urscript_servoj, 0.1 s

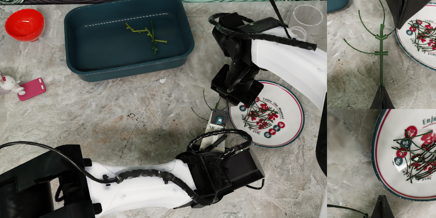R joints 21 118 90 -63 -1 57, 355 -161 64, 0 0 -100, -59 -81 1, 3. L joints -71 120 76 -18 -39 -48, 249 -105 49, 71 -14 -69, -21 -98 -2, 4. Camera 6 -7 716, 45 2 -89, 1 -100 -1
servoj([0.3656, 2.0520, 1.5675, -1.0983, -0.0118, 0.9953]) # right
rq_move(247) # right
servoj([-1.2356, 2.0955, 1.3307, -0.3135, -0.6869, -0.8372]) # left
rq_move(245) # left

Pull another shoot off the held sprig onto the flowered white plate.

servoj([0.3225, 2.0435, 1.5621, -1.1071, -0.0128, 0.9504]) # right
rq_move(255) # right
servoj([-1.2372, 2.0961, 1.3327, -0.3140, -0.6861, -0.8374]) # left
rq_move(255) # left
